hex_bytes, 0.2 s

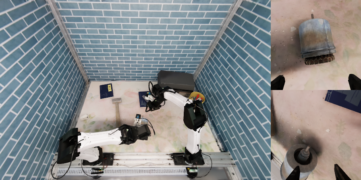R 118 801 448, -47 87 -15, 78 49 39, 53. L 32 767 275, 25 82 51, 96 -14 -24, 94. Camera 897, 1 77 64, 100 -1 0

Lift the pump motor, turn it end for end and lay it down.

80E7DB82F83078C83D72C7AA86F8358597CA7F6015
